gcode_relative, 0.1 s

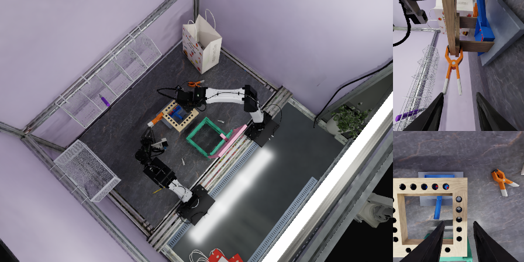R 377 -74 149, 35 -2 -93, -6 -100 0, 49. L 442 173 103, 59 -81 -3, -5 0 -100, 53. Camera -11 290 1498, 18 -20 -96, -74 -67 0

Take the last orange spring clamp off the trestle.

T1 G91 G1 X0.8 Y0.1 Z-2.7 A0.0 B0.0 C0.0 S47.6
T2 G91 G1 X2.0 Y-1.9 Z0.1 A-0.1 B-0.1 C0.3 S53.7
